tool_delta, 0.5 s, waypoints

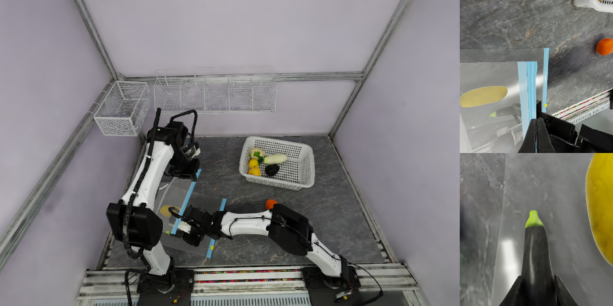R -185 862 276, -64 77 7, 23 11 97, 34. L -136 648 416, 28 96 3, 93 -27 -23, 3. Camera 886, 0 77 64, 100 0 0

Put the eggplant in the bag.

R507497503499503501496 L500500500500500500497
